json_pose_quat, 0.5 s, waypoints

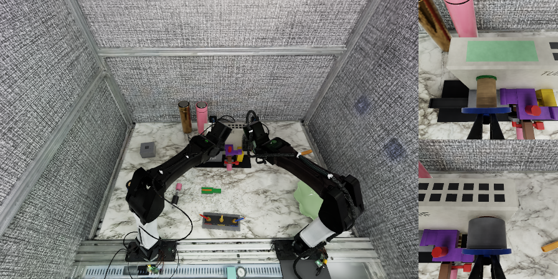R 418 -131 215, 75 -2 -66, -3 -100 0, 8. L 422 46 213, 74 -3 -67, -3 -100 1, 8. Camera -118 64 887, 63 0 -78, -1 -100 -1
{"right": {"position": [0.418, -0.131, 0.215], "rotation": [0.004, 0.912, -0.012, 0.410], "gripper": 0.008}, "left": {"position": [0.422, 0.046, 0.213], "rotation": [0.009, 0.913, -0.012, 0.407], "gripper": 0.008}}

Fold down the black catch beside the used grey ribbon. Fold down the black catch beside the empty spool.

{"right": {"position": [0.412, -0.132, 0.212], "rotation": [0.006, 0.846, -0.016, 0.532], "gripper": 0.000}, "left": {"position": [0.416, 0.046, 0.211], "rotation": [0.011, 0.847, -0.007, 0.531], "gripper": 0.000}}
